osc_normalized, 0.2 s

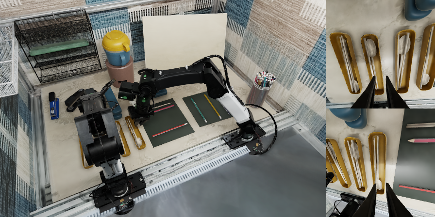R 225 136 72, 5 21 -98, 0 -98 -21, 22. L 230 293 66, 14 -2 -99, -13 -99 0, 21. Camera -382 294 851, 61 -28 -74, -42 -91 0

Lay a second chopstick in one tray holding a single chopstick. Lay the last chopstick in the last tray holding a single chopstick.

[0.008, -0.120, 0.007, -0.007, -0.006, -0.004, 0.52, 0.030, -0.079, 0.009, 0.009, -0.008, -0.104, 0.53]
